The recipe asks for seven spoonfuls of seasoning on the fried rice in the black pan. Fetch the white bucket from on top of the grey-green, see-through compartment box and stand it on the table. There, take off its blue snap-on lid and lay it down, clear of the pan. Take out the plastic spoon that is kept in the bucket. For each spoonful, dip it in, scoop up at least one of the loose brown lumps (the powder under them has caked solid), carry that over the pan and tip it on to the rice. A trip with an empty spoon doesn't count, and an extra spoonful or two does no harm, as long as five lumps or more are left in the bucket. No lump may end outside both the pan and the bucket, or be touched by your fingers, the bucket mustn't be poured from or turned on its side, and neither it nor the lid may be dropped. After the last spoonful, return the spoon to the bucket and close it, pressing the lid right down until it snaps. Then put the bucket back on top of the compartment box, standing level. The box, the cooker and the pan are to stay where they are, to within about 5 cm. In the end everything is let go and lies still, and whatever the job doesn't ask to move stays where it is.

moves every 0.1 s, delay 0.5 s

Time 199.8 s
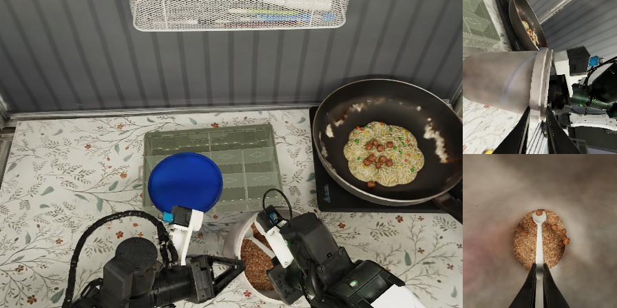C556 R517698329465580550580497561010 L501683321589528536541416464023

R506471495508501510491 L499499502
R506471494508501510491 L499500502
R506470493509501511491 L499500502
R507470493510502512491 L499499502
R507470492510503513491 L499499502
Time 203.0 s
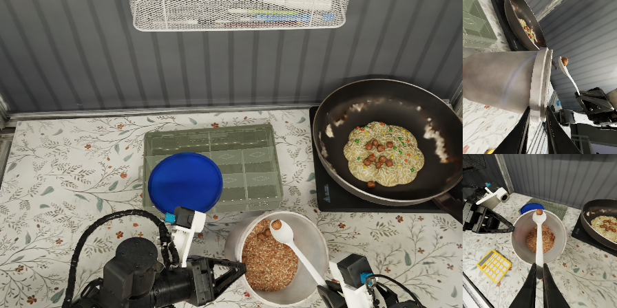C556 R533670306451544575585504553010 L502683320590528534541417461023

R507507537502503499491 L499499502
R507503539504503500491 L499500502
R507504541504503500491 L499499502
R508504542505503500491 L499499502
R504501530505501500491 L499500502
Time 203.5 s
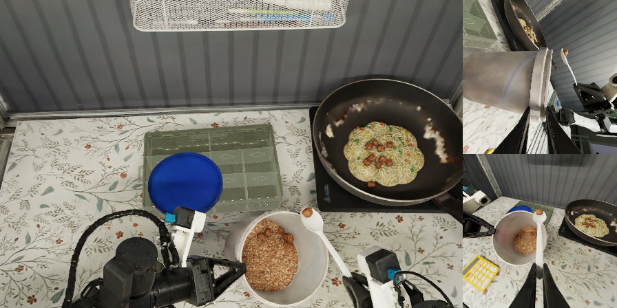C556 R543673314463545581591502541010 L502683320590528534541417461023

R505498531506501501491 L499500502
R506498535506502500491 L499500502
R505500530504502500491 L499500502
R507499533505503500491 L499499502
R508492537507503500491 L499499502
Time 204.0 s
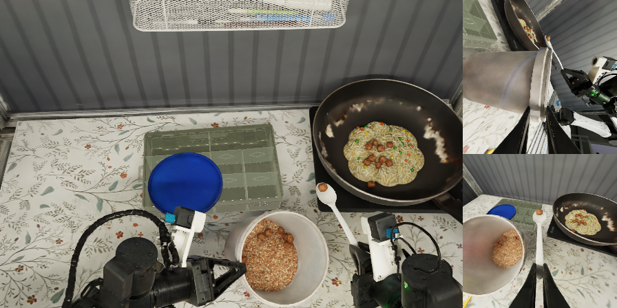C556 R549678329473549583595502531010 L502683320590528534541417461023

R507489534507503500491 L499499502
R508491536507504500491 L499500502
R509491539507504500491 L499499502
R508491534506504500491 L499499502
R510493536503505499491 L499499502
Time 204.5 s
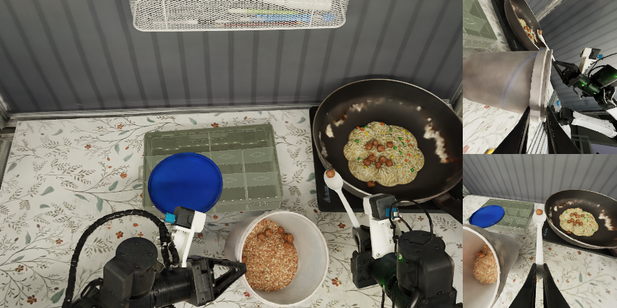C556 R552683340478550584597502524010 L502683320590528534541417461023

R511492538501506499491 L499500502
R513494544496508498491 L499500502
R514500543491510498491 L499499502
R514505539486510498491 L499499502
R515512535482511498491 L499499502
